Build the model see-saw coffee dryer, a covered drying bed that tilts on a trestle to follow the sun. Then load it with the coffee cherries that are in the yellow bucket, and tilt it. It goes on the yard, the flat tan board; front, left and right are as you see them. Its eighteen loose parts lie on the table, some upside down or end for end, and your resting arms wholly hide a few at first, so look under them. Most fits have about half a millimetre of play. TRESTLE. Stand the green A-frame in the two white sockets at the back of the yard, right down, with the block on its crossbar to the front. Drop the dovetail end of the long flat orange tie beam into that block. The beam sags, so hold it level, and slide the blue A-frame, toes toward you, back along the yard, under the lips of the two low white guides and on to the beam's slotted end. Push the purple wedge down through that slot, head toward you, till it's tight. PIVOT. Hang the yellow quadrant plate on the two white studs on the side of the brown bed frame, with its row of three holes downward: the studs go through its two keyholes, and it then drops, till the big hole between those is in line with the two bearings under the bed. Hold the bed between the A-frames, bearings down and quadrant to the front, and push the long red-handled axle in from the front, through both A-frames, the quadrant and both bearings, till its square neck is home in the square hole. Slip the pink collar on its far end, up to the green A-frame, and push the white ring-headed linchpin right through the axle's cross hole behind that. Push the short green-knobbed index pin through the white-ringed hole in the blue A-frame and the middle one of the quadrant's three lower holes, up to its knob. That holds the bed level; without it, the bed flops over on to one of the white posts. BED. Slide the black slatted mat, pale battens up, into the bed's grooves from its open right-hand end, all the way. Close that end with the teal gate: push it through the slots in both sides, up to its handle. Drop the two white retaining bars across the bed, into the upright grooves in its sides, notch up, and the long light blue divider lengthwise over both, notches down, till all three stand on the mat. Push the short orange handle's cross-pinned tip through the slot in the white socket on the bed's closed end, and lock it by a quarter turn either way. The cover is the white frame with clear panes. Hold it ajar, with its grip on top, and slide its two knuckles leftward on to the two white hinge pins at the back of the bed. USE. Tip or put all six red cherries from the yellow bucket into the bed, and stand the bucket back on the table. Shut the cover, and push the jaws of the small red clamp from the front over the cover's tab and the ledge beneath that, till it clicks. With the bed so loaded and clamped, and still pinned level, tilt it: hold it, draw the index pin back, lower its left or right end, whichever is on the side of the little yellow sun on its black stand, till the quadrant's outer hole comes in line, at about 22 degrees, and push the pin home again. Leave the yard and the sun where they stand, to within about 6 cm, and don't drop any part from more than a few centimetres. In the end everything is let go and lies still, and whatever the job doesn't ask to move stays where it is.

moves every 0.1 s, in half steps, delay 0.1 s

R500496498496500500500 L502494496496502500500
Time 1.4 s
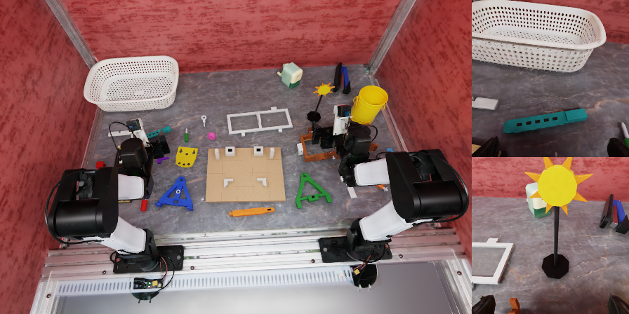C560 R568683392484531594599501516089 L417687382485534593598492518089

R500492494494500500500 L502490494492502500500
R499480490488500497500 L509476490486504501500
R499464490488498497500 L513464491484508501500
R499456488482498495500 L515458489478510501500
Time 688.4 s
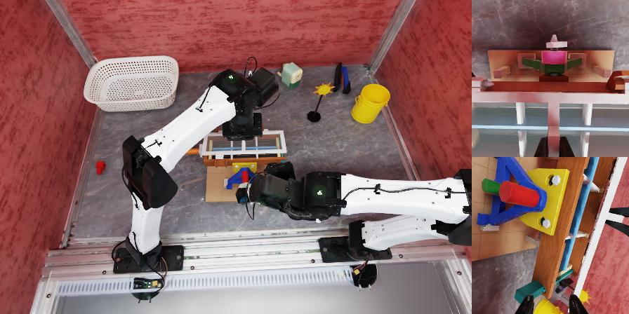C560 R516662336481561577475421556026 L498663360503598519600496502008

R454474529524512531500
R458478534522512529500
R466486536519510523500
R474494539517508517500
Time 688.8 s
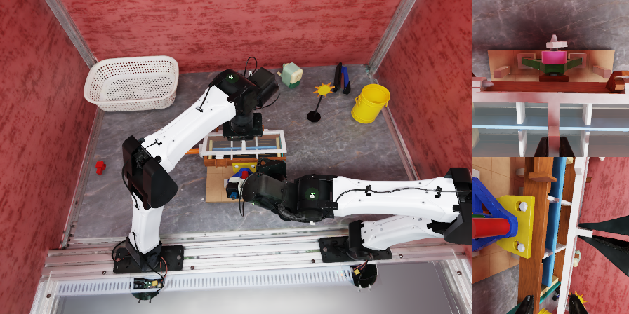C560 R510660339476552582487415551026 L498663360503598519600496502008

R484494531513508511500
R489492521512506507500
R491492514510504505500
R495492512510504505500
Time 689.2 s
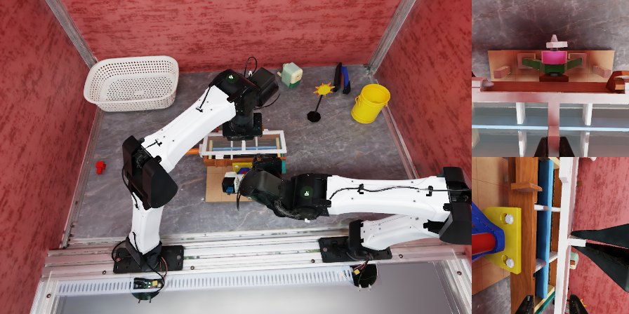C560 R508660342476549583491413549026 L498663360503598519600496501008

R497492510508506504500
R499494510508506502500
R502496508506506502500
R502498506506504502500
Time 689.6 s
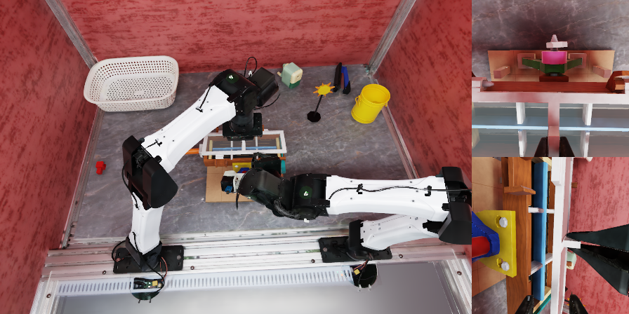C560 R507659342475548584492412547026 L498663360503598519600496501008

R502498504
hold
hold
hold
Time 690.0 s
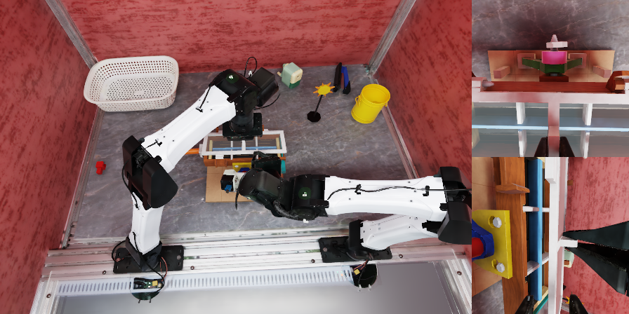C560 R507659343476545586494411545026 L498663360503598519600496501008

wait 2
R496504508
R493508518500500502500
R490512525
R487516523
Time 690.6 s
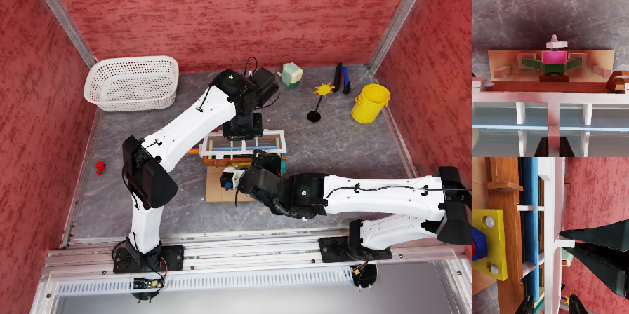C560 R507659345478544587495410544026 L498663360503598519600496501008

R483514515498494502500
R481512509498492502494
R483512509498492502494
R483512509496494502500
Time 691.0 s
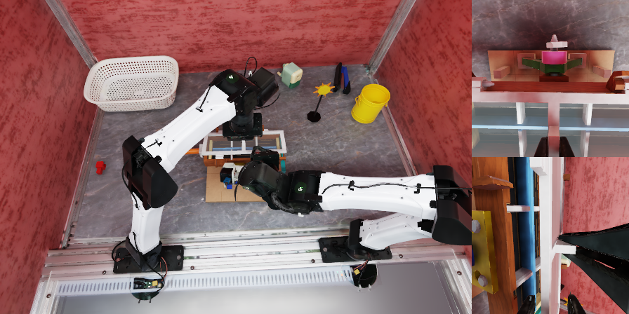C560 R507660349479543588495410543024 L498663360503598519600496501008

R485514509496494502500
R484512507496494502500
R486508503496494502500
R488508499496494502500
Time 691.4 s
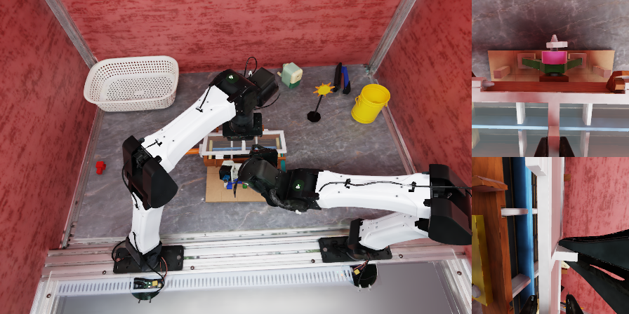C560 R506662351479543588495410543021 L498663360503598519600496501008

R488506495496494502500
R490506495496494502500
R490506495496494502500
R490506495496494502500
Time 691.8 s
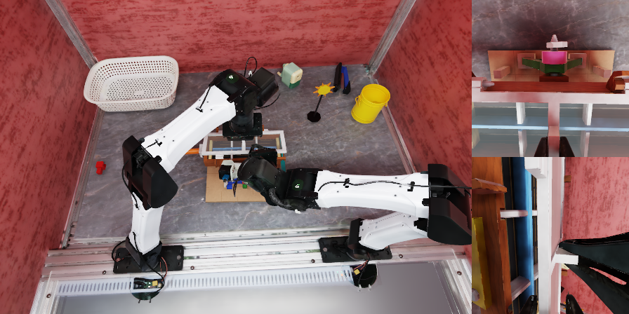C560 R506662351478543587495410543021 L498663360503598519600496501008

R492506496
R496504496
R498504498
hold
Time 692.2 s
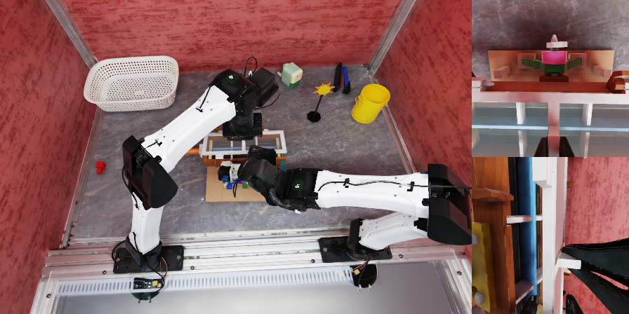C560 R505662351476545586495411545021 L498663360503598519600496501008

hold
hold
L500500500500500500525
L502502500500500500525
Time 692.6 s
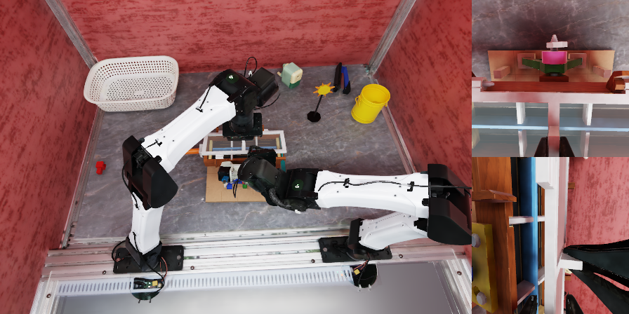C560 R504662351476545586494411545021 L498663360503598519600497501010

L504502500498500500520
L508502498
L508488496498500494500
L508472494502500492500
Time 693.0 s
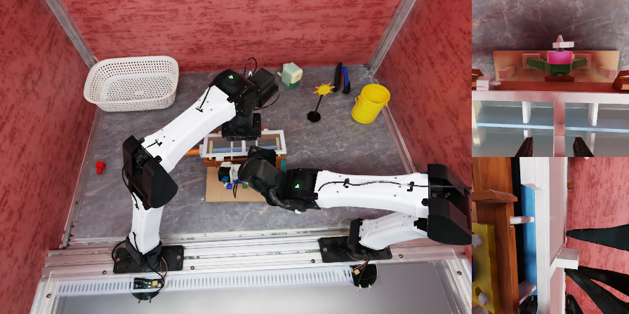C560 R504663351475545586494411545021 L496663360501598520600499502032

L510460495505500490500
L510452493505500488500
L503442490505500486500
L497436490503500486500
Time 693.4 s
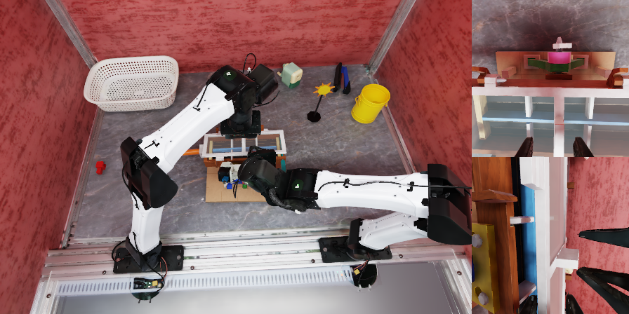C560 R504663351475545586494411545021 L496659360502598521600498502032

L477432491499502482500
L460426492497504478500
L438430490494504474500
L431430488494508468500
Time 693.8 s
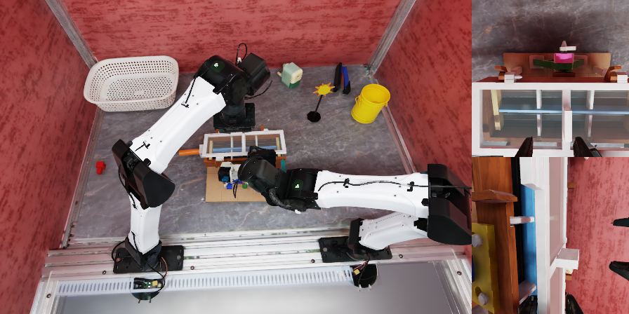C560 R504663351475545586494411545021 L491652361505598521600495502032

L447438483496510468500
L447450479496514470500
L451462479496514470500
L455472479494514472500
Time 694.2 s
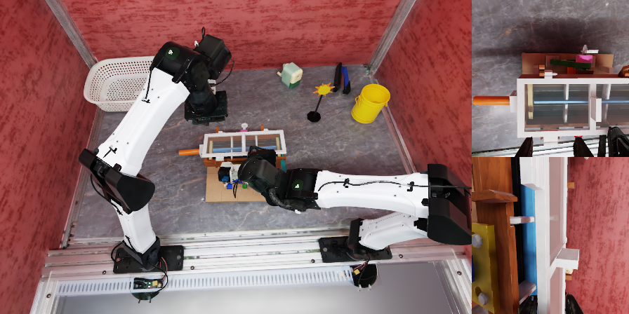C560 R504663351475545586494411545021 L477644361514597520599485502032

L449474477496512470500
L447472475500514470500
L455476473500514470500
L455476477504512470500
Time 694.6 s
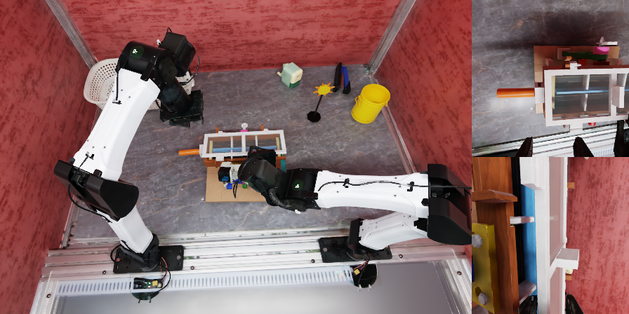C560 R504663351475545586494411545021 L464643359521596516598478503032

L453482475506512468500
L461488478506510470500
L459488486512510471500
L458488496520510469500
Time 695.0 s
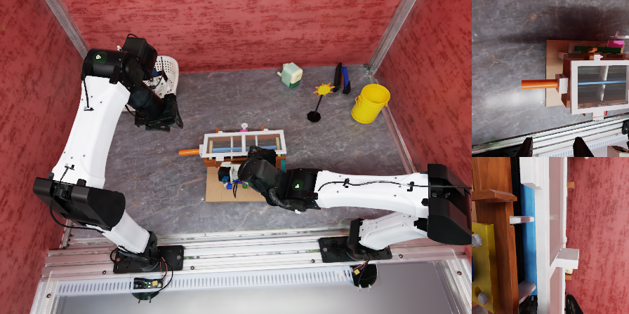C560 R505663351476545586494411545021 L452643356528595515596471504032

L470488502520510471500
L463490514528506474500
L465490524533508476500
L467494524533508478500
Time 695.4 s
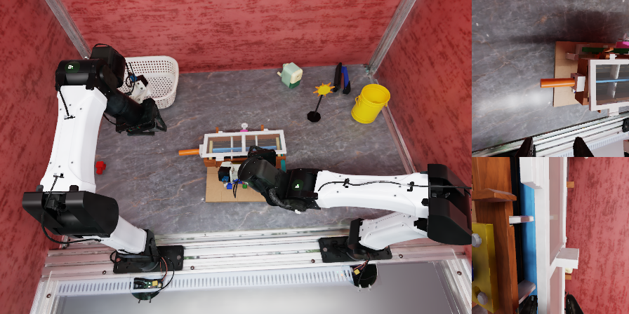C560 R505663351476545586494411545021 L441645354535592519593464504032

L468492530535506482500
L482490533535508486500
L490488531533508488500
L496486530533506488500
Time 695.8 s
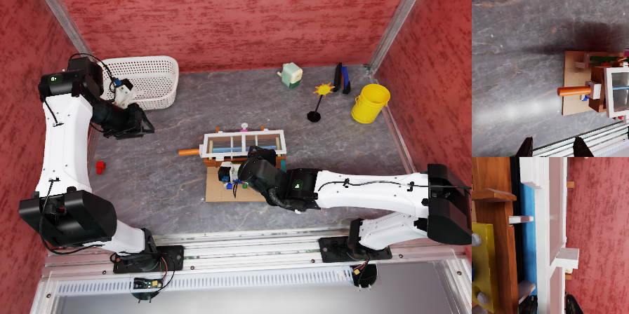C560 R505663351476545586494411545021 L433649356537589526592461503032

L498482528529506488500
L507480524525506489500
L509480525525506489500
L511486521523506489500
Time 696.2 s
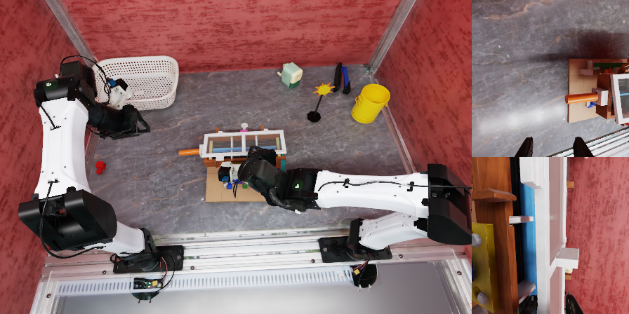C560 R505663351476545586494411545021 L430650358537588531592461500032

L511490519521504489500
L509490521521504489500
L511486521521504489500
L511482519521504489500
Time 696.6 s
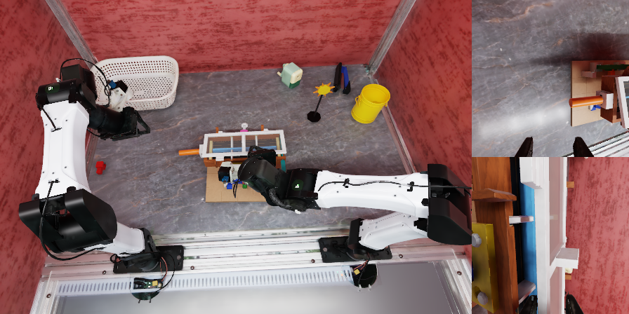C560 R505663351476545586494411545021 L428652359537587532592461499032

L515476517519504489500
L517474515519504489500
L517474513519504489500
L517474513517504489500
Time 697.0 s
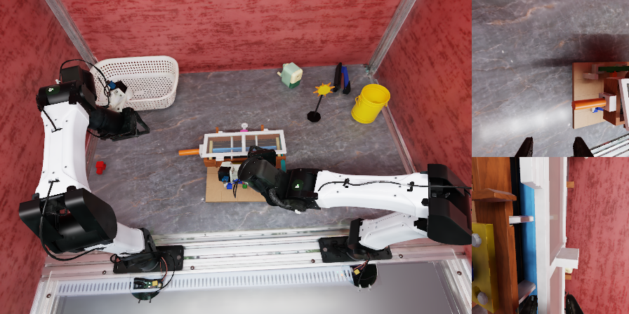C560 R505663351476545586494411545021 L428653360537586534592461498032

L517476511515504489500
L514484509511504491500
L508492506506502494500
L504496502
